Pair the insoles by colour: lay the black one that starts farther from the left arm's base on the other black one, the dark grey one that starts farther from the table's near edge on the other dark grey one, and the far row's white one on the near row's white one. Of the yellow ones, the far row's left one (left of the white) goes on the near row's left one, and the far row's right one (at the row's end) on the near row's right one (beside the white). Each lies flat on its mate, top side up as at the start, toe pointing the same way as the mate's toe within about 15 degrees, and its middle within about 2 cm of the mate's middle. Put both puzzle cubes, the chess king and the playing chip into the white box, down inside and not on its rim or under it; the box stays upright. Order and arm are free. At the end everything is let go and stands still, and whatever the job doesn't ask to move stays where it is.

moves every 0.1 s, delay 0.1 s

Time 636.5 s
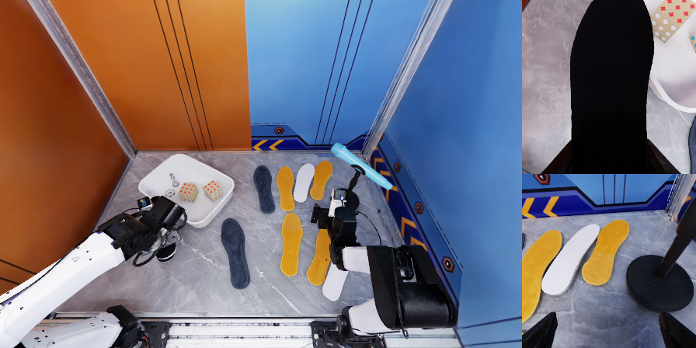C550 R564678362508542591600498492092 L419661325473587542586502551064

L477509499501503497490
L469513498500502496490
L480507501501503496490
L494516506502504496490
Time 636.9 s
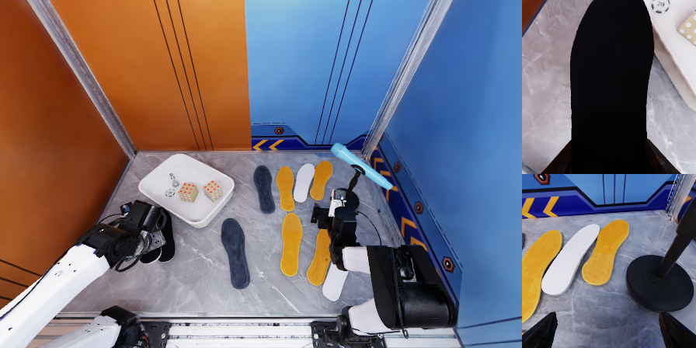C550 R564678362508542591600498492092 L407665322471587539583504555064

L504527510503505496490
L504539510503503496490
L504526511504502496490
L509520523506501495490
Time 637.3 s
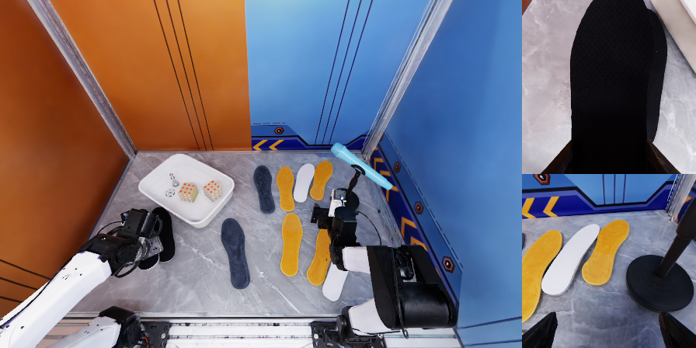C550 R564678362508542591600498492092 L406677320471589536585506553064

L514515531507501495490
L515519532506500495490
L513512523506500496490
L512507523507500495490
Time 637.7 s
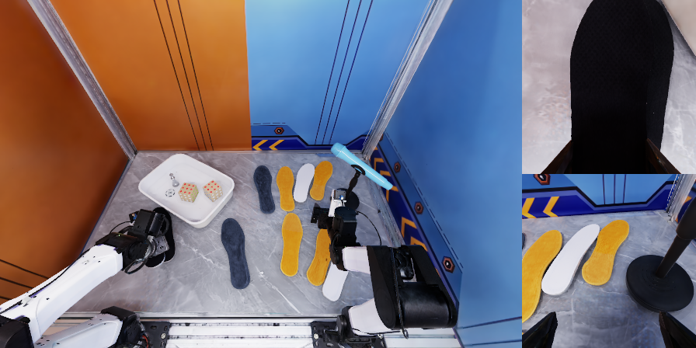C550 R564678362508542591600498492092 L407684326471589536585506553064

L512505522507500495490
L512507521505500496490
L511505517504500496490
L510503516505500496490
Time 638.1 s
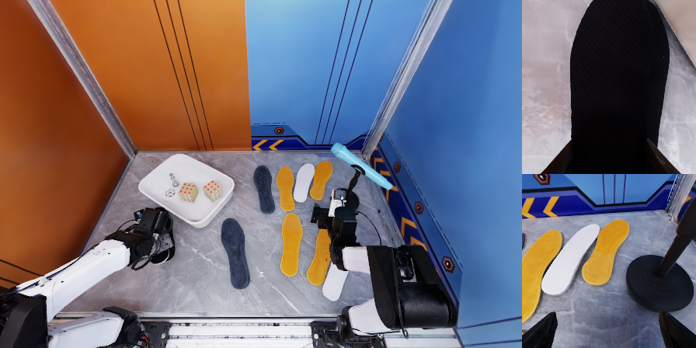C550 R564678362508542591600498492092 L408687330471588537584505553064

L510502515505500496490
L510503515505500496490
L509503512504500497490
L509503512504500497490
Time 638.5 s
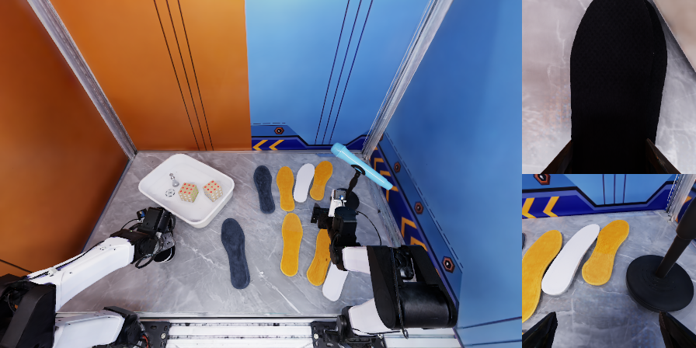C550 R564678362508542591600498492092 L409688332472588538584504554064

L508504511504500497490
L507503510504500497490
L507501508504500497490
L506500507503500497490
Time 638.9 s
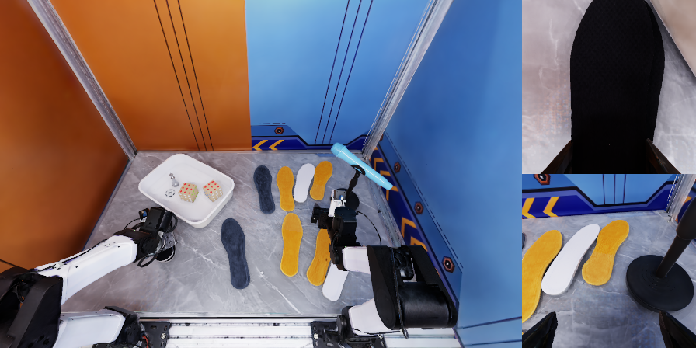C550 R564678362508542591600498492092 L409690333472588539584503554064

L506500506503500497490
L506500505502501497490
L506500505502501497490
L506500504502501498490
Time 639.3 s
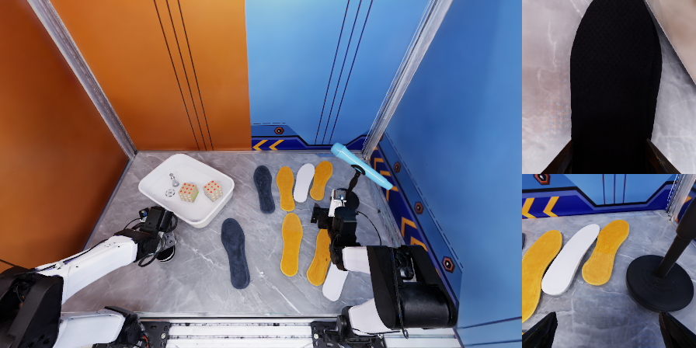C550 R564678362508542591600498492092 L409689334472587540584502554064

L505500502
L504501501
L502501500
hold
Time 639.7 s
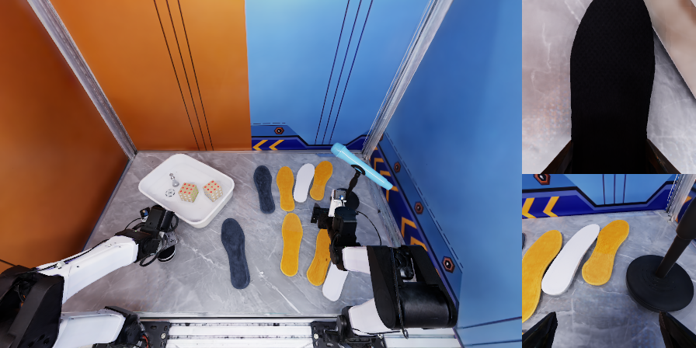C550 R564678362508542591600498492092 L411689335474587542585500553064

hold
hold
hold
R488500504497499500488 L500500500500500500514
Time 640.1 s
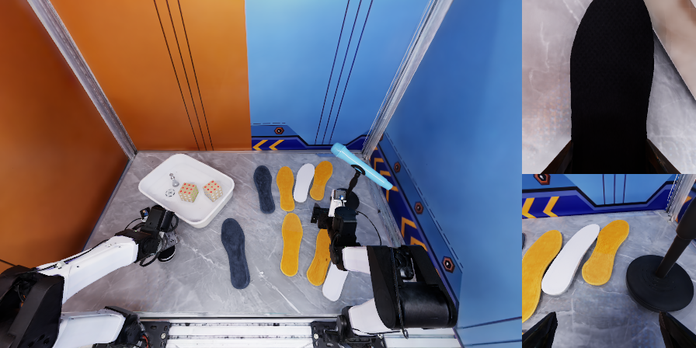C550 R564678362508542591600498492092 L411690335474587542585499553064

R475500508494498500488 L500500500500500500513
R464500512490497500494 L500494500500500500512
R460500513487497500500 L500488500
R466505510485499500500 L500484500
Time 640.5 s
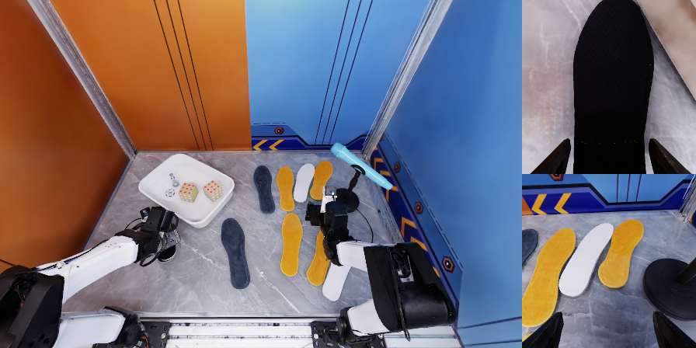C550 R554675366503546589600498498081 L411690334474587541585500553076

R468512507482499499500 L501473500
R467517505479499498500 L502464501
R469519503479498498500 L502464500
R468516503478498498500 L505464489
